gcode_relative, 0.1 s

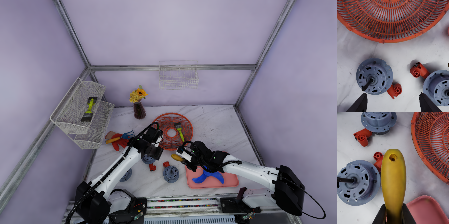R 207 -6 107, 27 57 -77, 91 -42 1, 20. L 247 161 152, 33 -17 -93, -47 -88 -1, 64. Camera -109 88 906, 66 -1 -75, -1 -100 0

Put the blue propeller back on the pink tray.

T1 G91 G1 X10.7 Y-10.2 Z-2.2 A-0.3 B0.2 C-1.0 S0.0
T2 G91 G1 X0.0 Y0.0 Z0.0 A0.0 B0.0 C0.0 S63.9
